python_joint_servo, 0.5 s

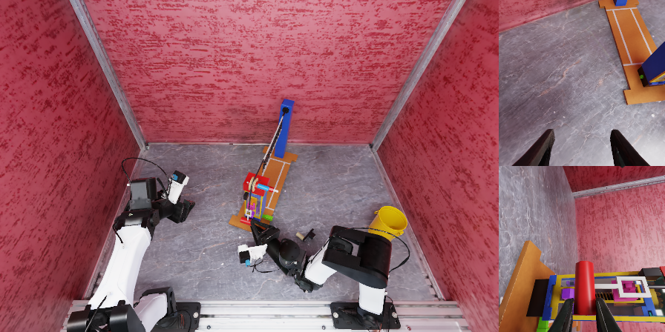R joints 63 110 26 79 26 -78, 254 35 110, 79 60 -9, 16 -6 99, 19. L joints 8 62 46 -32 26 25, 307 272 182, 66 -36 -66, -47 -88 1, 54. Camera -127 61 893, 64 -1 -77, 0 -100 1
right.servo_j([1.107, 1.920, 0.448, 1.375, 0.457, -1.367])
right.gripper.move(0.019)
left.servo_j([0.138, 1.076, 0.806, -0.554, 0.461, 0.437])
left.gripper.move(0.054)

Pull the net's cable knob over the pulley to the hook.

right.servo_j([1.069, 1.930, 0.478, 1.366, 0.417, -1.366])
right.gripper.move(0.000)
left.gripper.move(0.053)
